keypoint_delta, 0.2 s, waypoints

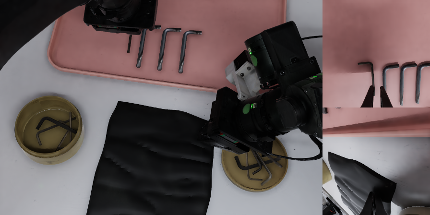R 85 683 287, -58 81 9, 80 58 -16, 0. L -31 656 469, 15 95 28, 98 -11 -15, 8. Camera 701, 2 90 44, 100 -3 0

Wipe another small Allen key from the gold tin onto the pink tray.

R501502500506504500506503500 L490460482493503494502501493
